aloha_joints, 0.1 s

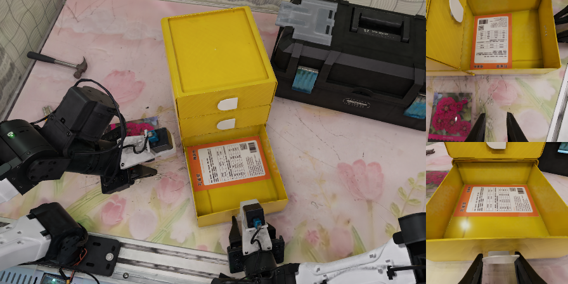R joints 100 92 29 -4 64 65, 102 -36 43, 85 32 -43, 35 -94 1, 38. L joints -33 41 36 -50 13 34, 149 159 134, 33 -52 -79, -92 -36 -14, 25. Camera -107 0 744, 47 7 -88, 16 -99 1
[-0.579, 0.719, 0.637, -0.875, 0.225, 0.594, 0.27, 1.751, 1.609, 0.501, -0.077, 1.113, 1.141, 0.41]

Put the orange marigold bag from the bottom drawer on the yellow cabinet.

[-0.816, 0.977, 0.683, -0.656, 0.117, 0.321, 0.28, 1.747, 1.609, 0.501, -0.087, 1.115, 1.139, 0.29]
